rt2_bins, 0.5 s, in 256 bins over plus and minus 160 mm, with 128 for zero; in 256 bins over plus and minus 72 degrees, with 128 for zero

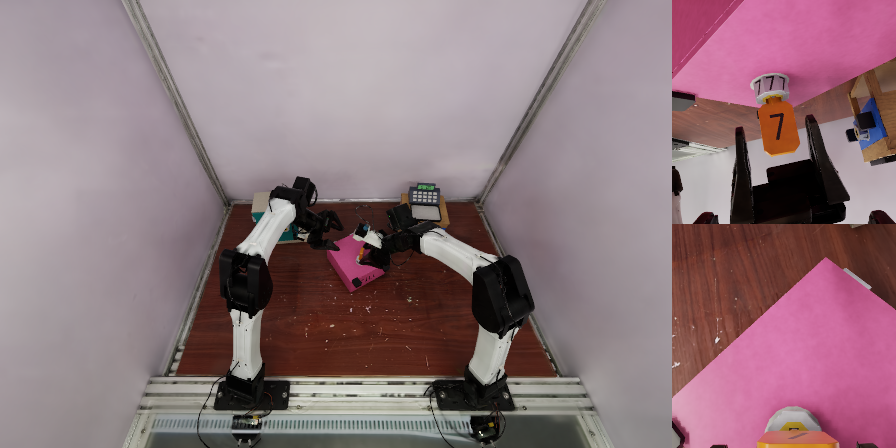R 383 -23 126, 17 69 -71, 96 -27 -3, 56. L 399 65 192, -2 -72 -70, 96 -21 19, 69. Camera -112 59 873, 64 1 -77, 0 -100 -2

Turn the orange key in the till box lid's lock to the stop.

0 128 128 128 128 128 128 105 128 128 128 128 128 128 68
